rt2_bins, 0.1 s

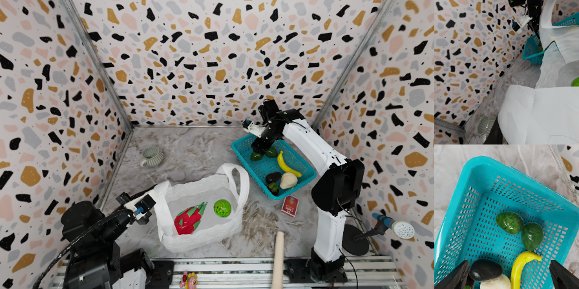R 459 -153 182, 36 6 -93, 75 -62 25, 89. L 185 235 302, 82 -54 -17, -53 -61 -59, 7. Camera -54 60 794, 64 -2 -77, -1 -100 1

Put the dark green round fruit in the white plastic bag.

0 131 119 123 121 128 136 35 128 128 128 128 128 128 255
